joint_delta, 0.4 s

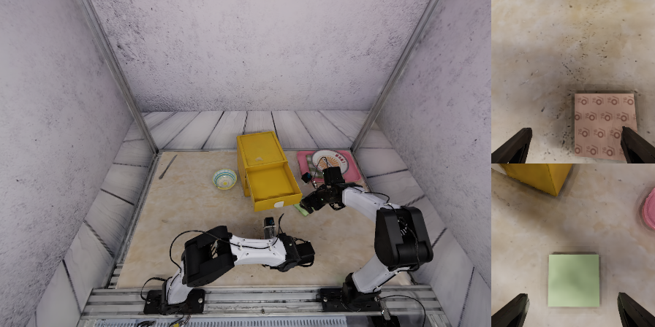R joints 6 95 57 -27 -15 -28, 371 -227 72, 39 29 -87, 59 -81 -1, 86. L joints -77 117 80 -58 -37 -84, 184 -19 54, 58 20 -79, 16 -98 -13, 86. Camera -124 61 884, 66 -1 -75, -1 -100 0

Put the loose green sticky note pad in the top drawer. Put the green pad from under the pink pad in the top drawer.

R500500500500500500501 L497493518550475511501
